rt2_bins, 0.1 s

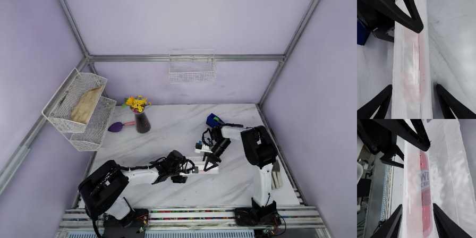R 236 -85 42, -53 59 -61, 76 1 -65, 58. L 222 24 45, 35 -54 -76, -91 1 -42, 84. Camera -128 65 882, 64 -1 -77, -1 -100 0

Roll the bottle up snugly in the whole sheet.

0 130 125 132 128 125 128 42 128 129 126 129 129 129 87
